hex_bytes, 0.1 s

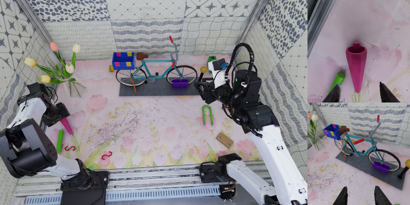R 176 539 410, -54 38 75, 84 15 52, 34. L -459 772 375, -14 97 20, 81 -1 59, 52. Camera 858, -1 86 51, 100 1 0

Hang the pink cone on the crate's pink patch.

7F88078057F78047F09CC8047ED86680881F807657
